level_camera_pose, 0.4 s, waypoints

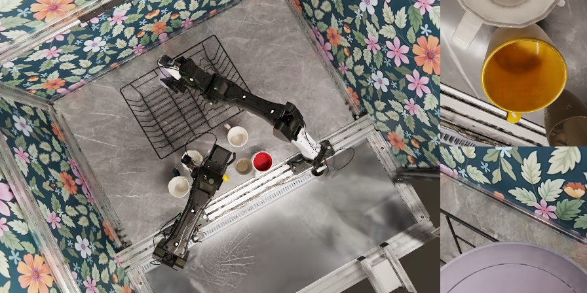R -193 1007 330, -78 49 39, 46 2 89, 73. L -27 1031 -45, 5 100 1, 51 -3 86, 33. Camera 1216, 0 100 5, 100 0 0
R452752332422549539546502589073 L493758239505600501551497586033

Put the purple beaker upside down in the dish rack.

R451754332423550539546501589032 L490758235498600495551506586032
